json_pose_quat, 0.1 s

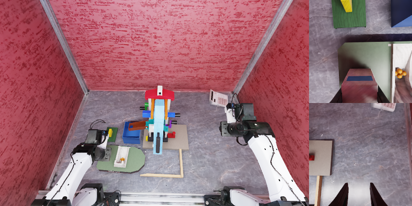R 288 -307 225, 52 0 -85, 0 -100 0, 33. L 208 305 71, 34 -2 -94, -6 -100 0, 40. Camera -122 37 898, 65 1 -76, 2 -100 1
{"right": {"position": [0.288, -0.307, 0.225], "rotation": [0.001, 0.962, 0.002, 0.273], "gripper": 0.033}, "left": {"position": [0.208, 0.305, 0.071], "rotation": [0.004, 0.984, -0.031, 0.174], "gripper": 0.040}}

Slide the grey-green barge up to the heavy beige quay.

{"right": {"rotation": [0.001, 0.962, 0.002, 0.272]}, "left": {"position": [0.207, 0.290, 0.072], "rotation": [0.001, 0.985, -0.011, 0.174], "gripper": 0.000}}
